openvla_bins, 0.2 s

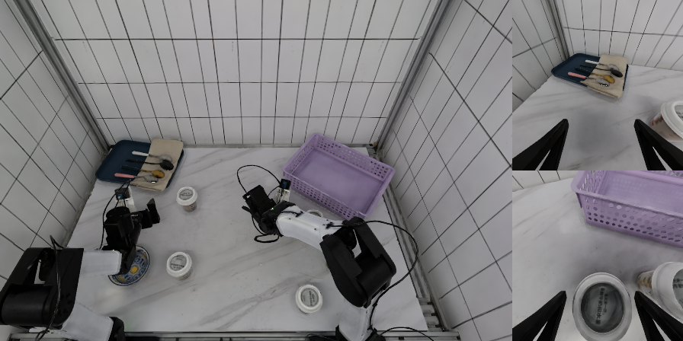R 80 139 946, 25 0 97, 93 26 -24, 92. L -385 112 939, -17 -49 86, 98 -17 10, 92. Camera 889, 0 -64 -77

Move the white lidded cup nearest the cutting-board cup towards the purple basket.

127 128 128 128 128 128 255 128 128 128 128 128 128 255
